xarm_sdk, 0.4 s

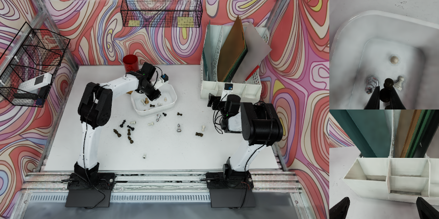R 413 -306 96, 94 6 -32, 2 -99 -11, 90. L 443 21 63, 29 -38 -88, -82 -57 -2, 15. Camera -196 -28 879, 56 1 -83, 0 -100 -1
right.set_servo_cartesian([413.0, -306.2, 96.2, -160.9, -70.0, -16.6])
right.set_gripper_position(850)
left.set_servo_cartesian([442.8, 21.3, 62.8, -178.5, -28.1, -55.9])
left.set_gripper_position(145)

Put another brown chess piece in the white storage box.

right.set_servo_cartesian([413.1, -306.2, 96.4, -160.9, -70.1, -16.6])
left.set_servo_cartesian([455.8, 13.2, 30.0, -179.9, -31.5, -51.7])
left.set_gripper_position(5)
